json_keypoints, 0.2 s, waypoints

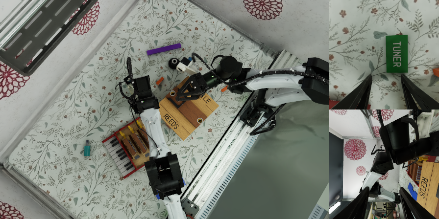R 289 -82 235, 43 90 1, 1 1 -100, 61. L 445 -17 24, 40 -10 -91, -29 -96 -2, 60. Camera 219 106 985, 11 -15 -98, -81 -59 0
{"right": {"points": [236.5, -189.8, 233.6, 288.2, -82.0, 275.6, 289.0, -81.4, 194.3]}, "left": {"points": [397.5, -4.6, 133.4, 433.2, -55.0, 23.0, 456.8, 22.0, 24.8]}}

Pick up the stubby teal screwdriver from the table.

{"right": {"points": [236.6, -189.6, 233.8, 288.4, -81.8, 276.3, 289.2, -81.3, 194.0]}, "left": {"points": [413.1, 42.6, 175.7, 444.1, -11.3, 65.4, 475.0, 63.5, 67.2]}}
